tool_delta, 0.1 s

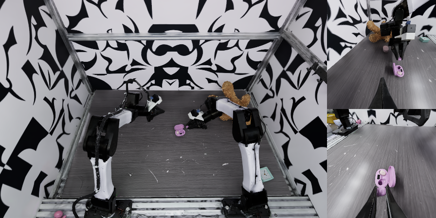R 152 816 518, -84 48 -24, -28 1 96, 19. L -1 744 570, 91 35 24, 26 -2 -97, 0. Camera 879, 1 78 62, 100 -1 0

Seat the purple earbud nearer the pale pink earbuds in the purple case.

R506501505498501501497 L500500500
